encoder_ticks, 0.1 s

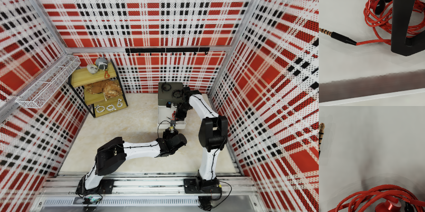R joints 9 116 102 -69 -17 -65, 409 -196 123, 8 31 -95, 96 -28 -1, 67. L joints -69 126 87 -5 -51 -36, 311 -149 104, 89 -15 -44, -17 -99 -1, 28. Camera -51 -69 794, 64 0 -77, -1 -100 -1
2145,3366,3213,1263,1851,1304,67,1260,3478,3040,1991,1464,1636,28

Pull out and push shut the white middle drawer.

2148,3373,3216,1263,1851,1305,27,1261,3478,3040,1990,1464,1636,0
